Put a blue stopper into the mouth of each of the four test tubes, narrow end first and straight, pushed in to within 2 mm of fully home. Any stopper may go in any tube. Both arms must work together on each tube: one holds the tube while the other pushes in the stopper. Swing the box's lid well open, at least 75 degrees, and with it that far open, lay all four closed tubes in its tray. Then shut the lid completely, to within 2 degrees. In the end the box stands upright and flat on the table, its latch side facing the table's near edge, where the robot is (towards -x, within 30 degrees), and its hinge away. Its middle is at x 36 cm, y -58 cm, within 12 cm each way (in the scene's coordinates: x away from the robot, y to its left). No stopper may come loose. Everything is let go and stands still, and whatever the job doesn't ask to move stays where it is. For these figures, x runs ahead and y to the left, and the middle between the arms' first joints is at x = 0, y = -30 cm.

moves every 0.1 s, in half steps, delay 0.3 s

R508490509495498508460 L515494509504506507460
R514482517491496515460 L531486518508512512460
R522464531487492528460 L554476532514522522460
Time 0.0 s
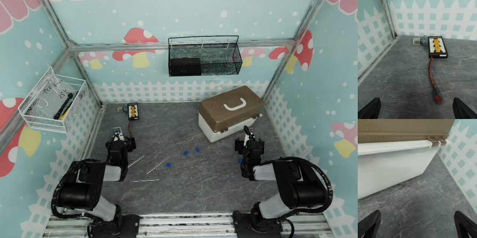C551 R589700377531537588594473479092 L418696377473533590596507527091

R525448543483490537460 L567458545521528529460
R512468530483490530460 L550454541522522524460
R505482523477486534477 L554438546528522525476
R505492518470484538495 L560432552529526527495
R503486519474486533500 L555440545527524523500
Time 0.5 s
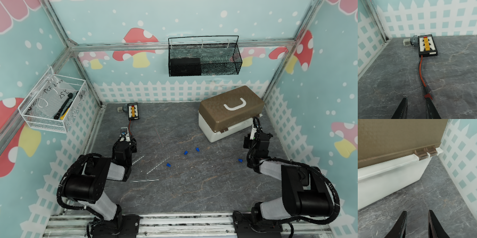C551 R596691383525543587597484479005 L427698380481531593597517515006

R511474524476488537500 L562442548526526526500
R504486521471484540500 L567444549527528528500
R503498515472486537500 L561448544525524524500
R508488516473486539500 L565450546525526524500
R504486517471486540500 L570450546526528526500
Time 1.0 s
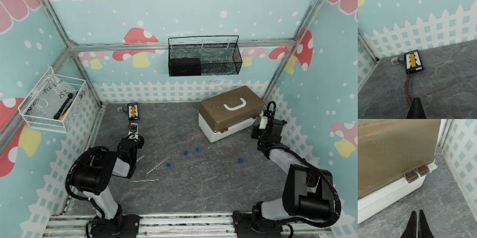C551 R600685389510556582599501487000 L437693387492519598596529503000

R504486517473486536500 L564456544524524523500
R504482517476488537500 L571460544525526524500
R500486512473486539500 L575462547526528526500
R500486512475488535500 L569464544525526524500
R500492522482490528500 L573464543523528525500
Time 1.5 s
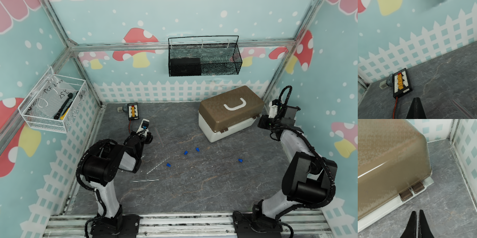C551 R605679396493567574598520491000 L450689396507508599589544490000

R494502528485492521500 L577466546525528527500
R494506532487492518500 L573470543523526525500
R496506519491496513500 L579478545523528525500
R493502504494496509500 L582482542522528526500
R492498495495498508500 L574482541521526525500
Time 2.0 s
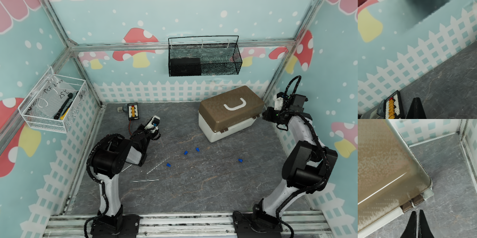C551 R608677403483571569595530493000 L462686404521501598580557482000

R493496497497498507500 L580484539522528526500
R496492500 L583494540521532529500
R496492500 L568502532516526525500
R497494502 L573508532517530530500
L579512530516532532500
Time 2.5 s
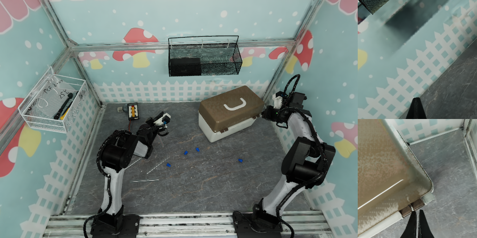C551 R607678403481572567594532492000 L476684413537493593567570478000

R500504500 L588512536521536536500
R502504499 L592520532520538539500
L588528522521540541500
L585534517520540542500
L581538515520542542500
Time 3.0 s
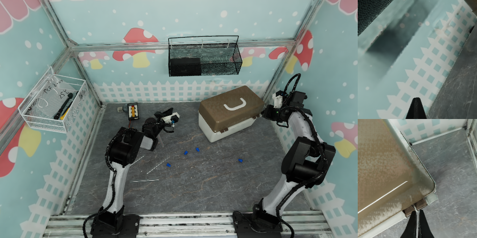C551 R607677404479572566594534493000 L491686420558492581546585476000

L580540513520542542500
L579540511520542539500
L578544510519542540500
L578548507519540540500
L577550505517540541500
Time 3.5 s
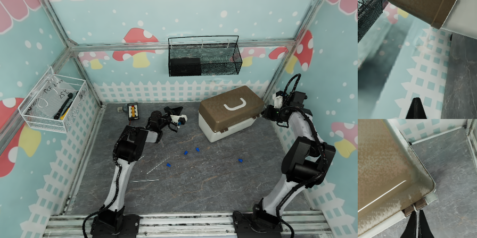C551 R607677404479572566594534493000 L504690424575496566522595480000

L574550505516538540500
L566548503511534536500
L551548498507528529500
L542544492501520521500
L536538489497512514500
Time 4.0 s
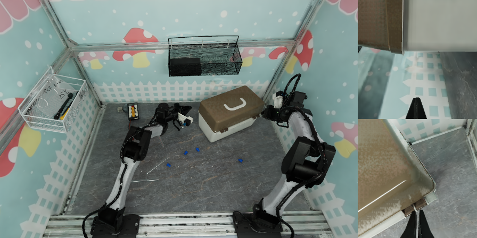C551 R607677404479572566594534493000 L518695428588507546496600493000

L533528488497508509500
L530518491499506506500
L527510494
L523508499
L522510500
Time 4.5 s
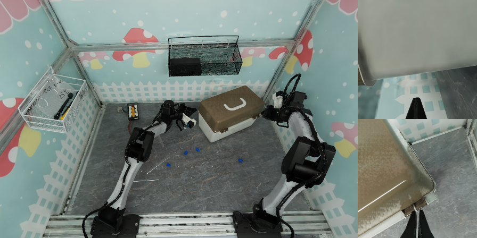C551 R607677404479572566594534493000 L524699426590513541488599494000

L520510501
L516510502
L509508503
L506506506
L503506508
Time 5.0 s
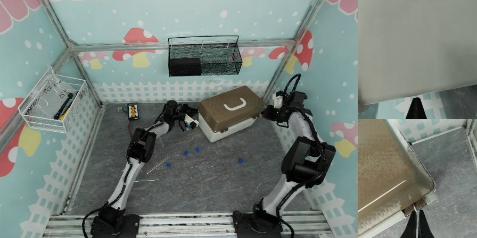C551 R607677404479572566594534493000 L528699425591513539488599495000

L503506508
L503506505
L502508503
L501506502
hold
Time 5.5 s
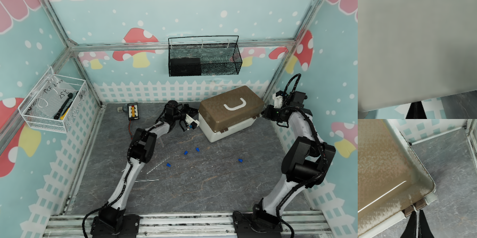C551 R607677404479572566594534493000 L528699425591513539488599495000

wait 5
R494500506 L506498484
R490500514 L514496467
R486500530 L519496459
R488500548 L520474461
R485510557 L521436463511502495500
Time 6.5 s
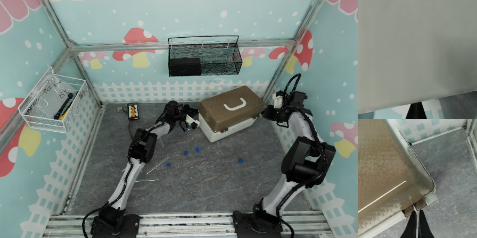C551 R607677404479572567594534493000 L529703424591515539486599493000

R486522556494500502500 L527420457513504494500
R494524542492500503500 L536420434515506493500
R497524535492498503500 L541422416513506491500
R495524529492496503500 L547426406515508490500
R495522529492496503500 L552426403515508490500
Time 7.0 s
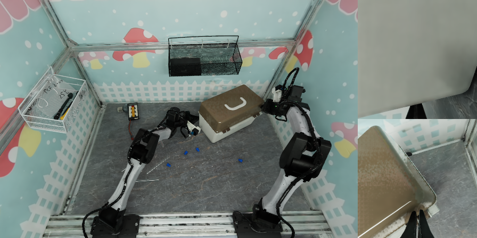C551 R608674414481570569594533492000 L530709418588521542483598487000

R493524530493496504500 L555426405514508489500
R492524529493496504500 L557428407512506490500
R485524529493494504500 L558428413511506488500
R480524527492494505500 L559432417511504488500
R467526523492494505500 L557434423510504489500
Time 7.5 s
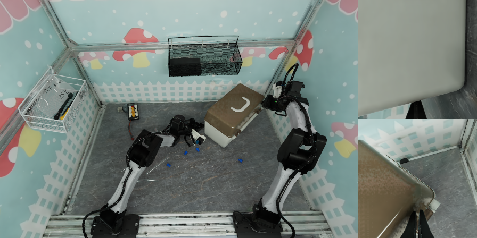C551 R611674421483570569594532491000 L537708401589521541482598489000

R457528518493494507500 L557436426509504487500
R444528510493492507500 L554436429507504488500
R435526506493492507500 L553436435507504488500
R426526507490492506500 L550436437507504488500
R417526508490490506500 L545438440506506487500
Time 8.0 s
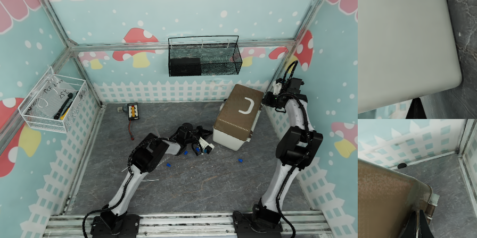C551 R612674425485570569595531490000 L547708389589521541481598491000

R410526508487490506500 L541438442506506487500
R404526507485490507500 L539438446506506487500
R404526495480490506500 L534436450506504487500
R403532482473492506500 L531434449506504487500
R403540467470492505500 L533434448506506487500
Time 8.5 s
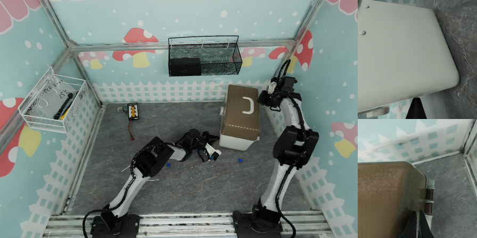C551 R606673427486571569595529489000 L554708381589521541481598492000

R406546458468492506500 L535432447506508487500
R410552449468490509500 L536432448506508487500
R409550440468490509500 L535432451506506487500
R403550441469488511500 L536432453505506485500
R395552448469488511500 L536432453505506485500
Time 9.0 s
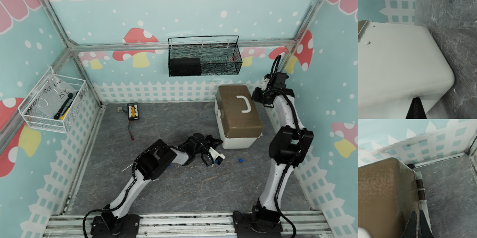C551 R598671428490572568596525487000 L558708376588522542480598492000

R394556457470486512500 L543430463505506485500
R396560457470486512500 L549430473505506485500
R429544460470488512500 L568430495505504485500
R461528461468488513500 L585434514506504484500
R472526461467488512500 L573442522506502484500
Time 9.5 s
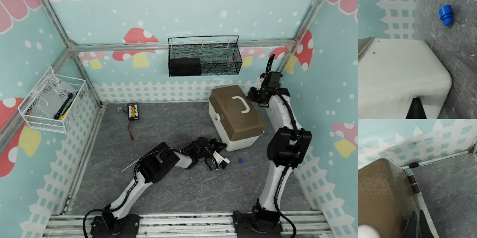C551 R591669427491572568596525487000 L563708370589522540479597492000

R474516452469490511500 L557456530504498488500
R482502450473492506500 L543476534498496494500
R485480450479494504500 L543486537498496497500
R488478463485494503500 L528490529498496497500
R489506472487494501500 L523494528496496498500
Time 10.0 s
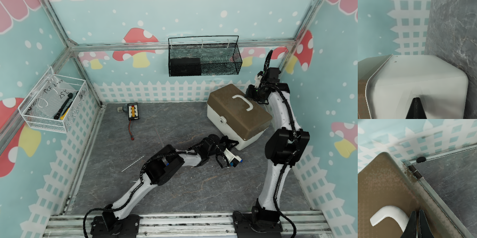C551 R587665423485578561595528488000 L578701372591516538484599497000

R490530478484494501500 L523494528496496498500
R491536482485496503500 L525494531496496498500
R491532487487496501500 L520496528496496498500
R491530489489496502500 L509498521494496499500
R492530491489496502500 L506498517494496499500
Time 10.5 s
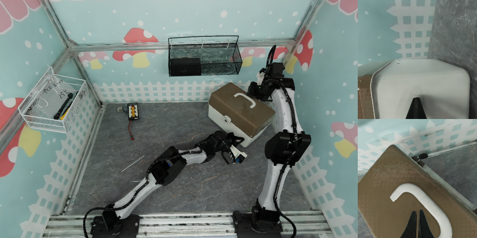C551 R586658420484578560595528488000 L586700377592515538485599497000

R493528493491496501500 L505498518494496499500
R497520495493496500500 L509498521496496498500
R497516499 L509500521496496498500
R500510500 L509500521
L505500516494496499500
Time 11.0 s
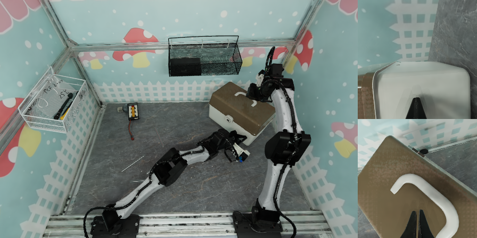C551 R586661418483580557595529488000 L589700379592515537485599497000

R501492502 L500500512494496499500
R499488503 L497500509494496499500
R500488504 L495500510
R500488504 L495500510
R501490502 L497500509
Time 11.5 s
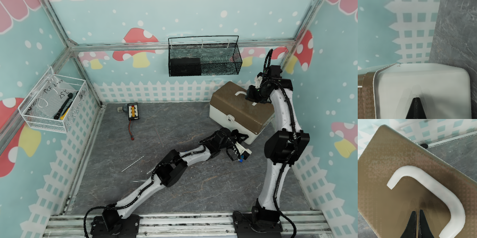C551 R586664418482582554595528488000 L591700380591515538485599497000

L495500508
L497500507
L496500505
L498500504
L498500504
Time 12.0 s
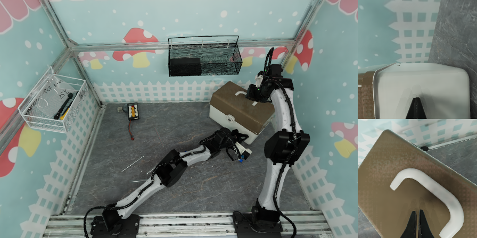C551 R586662418483581556595528489000 L591700380591515538486599495000

L496500505
L498500504
L498500504
L498500504
hold
hold
